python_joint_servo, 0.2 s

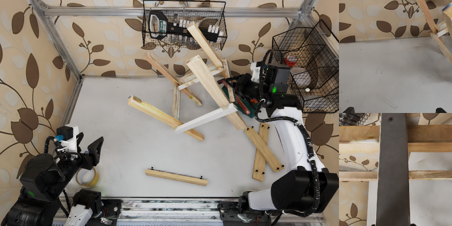R joints -4 84 81 -29 -36 42, 419 -231 314, 71 55 -43, -2 -59 -80, 26. L joints -9 18 51 -51 4 -3, 169 260 315, 93 -25 -28, -24 -97 7, 67. Camera -98 -1 873, 55 1 -83, 2 -100 0
right.servo_j([-0.062, 1.467, 1.415, -0.514, -0.634, 0.730])
right.gripper.move(0.026)
left.servo_j([-0.157, 0.308, 0.888, -0.884, 0.077, -0.053])
left.gripper.move(0.067)

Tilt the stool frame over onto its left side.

right.servo_j([-0.085, 1.453, 1.342, -0.379, -0.642, 0.758])
right.gripper.move(0.000)
left.gripper.move(0.068)
